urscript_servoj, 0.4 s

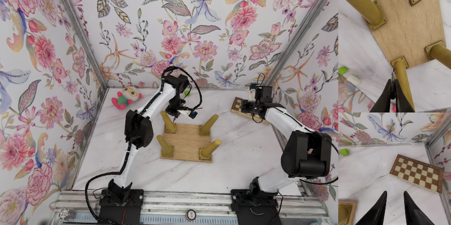R joints -5 91 64 -20 1 0, 434 -340 159, 69 -6 -72, -9 -100 0, 35. L joints -33 132 135 -87 5 90, 377 43 151, 3 -11 -99, -85 53 -8, 9. Camera -148 75 858, 61 1 -79, 0 -100 -1
servoj([-0.0815, 1.5909, 1.1231, -0.3466, 0.0111, -0.0039]) # right
rq_move(159) # right
servoj([-0.5681, 2.3115, 2.3489, -1.5262, 0.0908, 1.5628]) # left
rq_move(230) # left

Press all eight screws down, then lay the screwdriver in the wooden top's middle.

rq_move(160) # right
servoj([-0.5695, 2.3077, 2.3402, -1.5211, 0.0905, 1.4524]) # left
rq_move(255) # left
